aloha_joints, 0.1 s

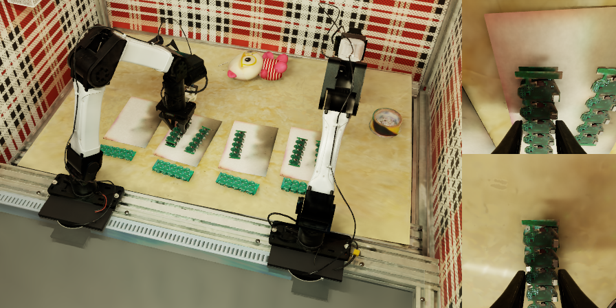R joints -2 142 127 -61 -3 -13, 538 -309 40, 22 5 -97, 20 -98 0, 33. L joints -30 108 70 -52 0 -21, 286 141 30, -1 1 -100, -15 -99 -1, 33. Camera -705 -290 1068, 66 18 -73, 26 -97 0
[-0.529, 1.883, 1.216, -0.900, -0.004, -0.374, 0.37, -0.032, 2.486, 2.222, -1.067, -0.055, -0.230, 0.38]

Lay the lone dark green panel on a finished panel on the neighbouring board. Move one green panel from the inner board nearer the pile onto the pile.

[-0.526, 1.890, 1.206, -0.883, 0.002, -0.372, 0.25, -0.033, 2.488, 2.181, -1.025, -0.054, -0.230, 0.26]
